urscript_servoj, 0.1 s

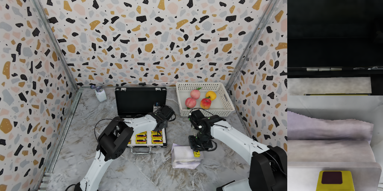R joints 20 84 57 -64 -1 19, 220 -220 85, -1 0 -100, 4 -100 0, 24. L joints -47 131 96 -27 -29 -39, 428 -24 33, 63 4 -77, 3 -100 -2, 82. Camera -126 47 873, 67 0 -74, 1 -100 0
servoj([0.3564, 1.4640, 0.9916, -1.1086, -0.0153, 0.3282]) # right
rq_move(190) # right
servoj([-0.8129, 2.2919, 1.6832, -0.4769, -0.5040, -0.6860]) # left
rq_move(32) # left

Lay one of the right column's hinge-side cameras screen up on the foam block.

servoj([0.3589, 1.4696, 0.9886, -1.0967, -0.0200, 0.3289]) # right
rq_move(208) # right
servoj([-0.8139, 2.2958, 1.6767, -0.4512, -0.4833, -0.6670]) # left
rq_move(36) # left
